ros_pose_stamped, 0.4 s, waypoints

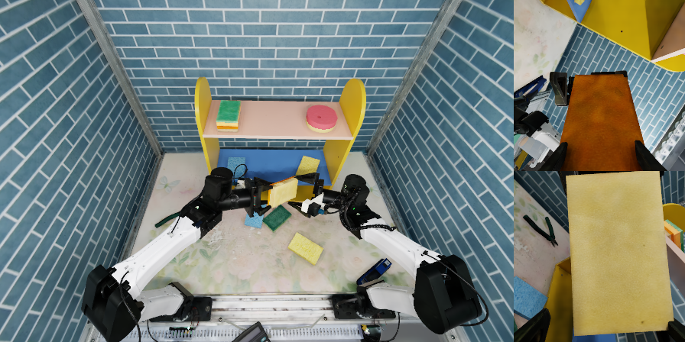R 301 -73 276, 33 94 -8, 50 -10 86, 93. L 258 -3 323, 28 -93 -22, 49 -6 87, 56. Camera -118 59 894, 63 -1 -77, -1 -100 0
right_pose: {position: {x: 0.3010, y: -0.0729, z: 0.2764}, orientation: {x: -0.307, y: -0.667, z: -0.676, w: 0.067}}
right_gripper: {position: 0.0931}
left_pose: {position: {x: 0.2581, y: -0.0029, z: 0.3234}, orientation: {x: 0.727, y: 0.287, z: -0.055, w: 0.622}}
left_gripper: {position: 0.0564}

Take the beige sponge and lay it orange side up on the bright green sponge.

right_pose: {position: {x: 0.2812, y: -0.1131, z: 0.2406}, orientation: {x: -0.428, y: -0.655, z: -0.610, w: 0.125}}
right_gripper: {position: 0.0933}
left_pose: {position: {x: 0.2534, y: 0.0213, z: 0.3202}, orientation: {x: 0.766, y: 0.257, z: 0.044, w: 0.587}}
left_gripper: {position: 0.0398}
